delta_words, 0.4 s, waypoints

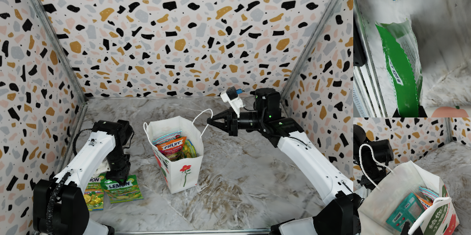R 118 558 442, -95 26 19, 28 39 88, 5. L -196 742 305, 3 97 -24, 0 24 97, 15. Camera 883, 0 77 63, 100 0 0

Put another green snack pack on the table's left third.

R right 0 tipaway 0 close 3 L left 7 up 3 near 15 tipnear 5 tipleft 2 close 2
